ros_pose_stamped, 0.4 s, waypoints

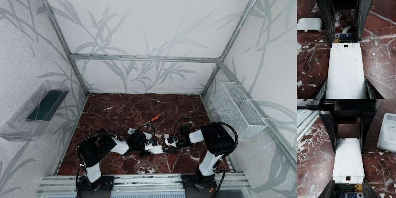R 198 -115 25, -9 90 -43, 100 9 -2, 42. L 190 -30 17, 8 -75 -66, -100 -9 -2, 52. Camera -117 42 894, 66 -5 -75, -2 -100 5
right_pose: {position: {x: 0.1979, y: -0.1150, z: 0.0251}, orientation: {x: -0.576, y: -0.621, z: -0.351, w: 0.400}}
right_gripper: {position: 0.0422}
left_pose: {position: {x: 0.1902, y: -0.0301, z: 0.0175}, orientation: {x: 0.668, y: -0.618, z: 0.311, w: 0.274}}
left_gripper: {position: 0.0520}

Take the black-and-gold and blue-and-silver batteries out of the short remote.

right_pose: {position: {x: 0.2008, y: -0.1148, z: 0.0287}, orientation: {x: -0.618, y: -0.570, z: -0.279, w: 0.465}}
right_gripper: {position: 0.0352}
left_pose: {position: {x: 0.1775, y: -0.0113, z: -0.0020}, orientation: {x: 0.690, y: -0.623, z: 0.262, w: 0.260}}
left_gripper: {position: 0.0416}
